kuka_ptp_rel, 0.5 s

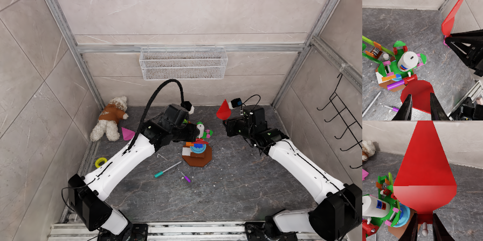R joints 23 79 68 -23 -2 6, 393 -145 265, 76 34 -56, 33 -94 -11, 20. L joints -40 88 88 -41 8 -27, 318 6 293, 47 -59 -66, -41 -80 43, 24. Camera -122 67 897, 64 -1 -77, -1 -100 0

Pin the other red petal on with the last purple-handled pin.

R: GRIP(4.1)
L: PTP_REL {A1 4.60, A2 12.03, A3 8.11, A4 9.34, A5 14.00, A6 14.34}
L: GRIP(22.9)
